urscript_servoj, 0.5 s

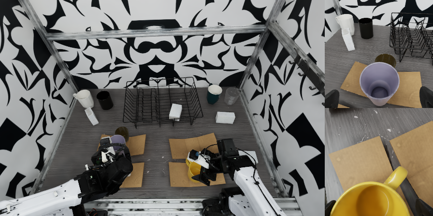R joints 1 46 24 -48 -36 -60, 157 -199 91, 26 60 -76, 92 -38 2, 95. L joints -64 60 33 -21 -63 -44, 239 159 193, 93 13 -34, 13 -99 -1, 95. Camera -101 -44 868, 62 -3 -78, -9 -100 -3
servoj([0.0238, 0.7982, 0.4179, -0.8410, -0.6366, -1.0472]) # right
rq_move(0) # right
servoj([-1.1190, 1.0476, 0.5844, -0.3604, -1.1036, -0.7703]) # left
rq_move(1) # left

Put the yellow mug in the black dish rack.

servoj([0.0277, 0.8096, 0.4003, -0.8345, -0.6200, -1.0396]) # right
rq_move(63) # right
servoj([-1.1190, 1.0476, 0.5844, -0.3604, -1.1036, -0.7693]) # left
